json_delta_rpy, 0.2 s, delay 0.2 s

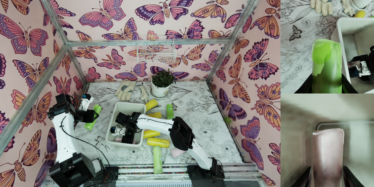R 176 164 39, -20 29 -94, 96 -13 -24, 51. L 263 341 221, 45 -36 -81, -29 -92 25, 42. Camera -118 72 883, 63 0 -77, -1 -100 -1

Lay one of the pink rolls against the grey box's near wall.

{"right": {"position": {"x": 5.6, "y": -0.8, "z": 48.6}, "rotation": {"roll": 4.3, "pitch": -2.0, "yaw": 0.4}}, "left": {"grip": 0.22}}
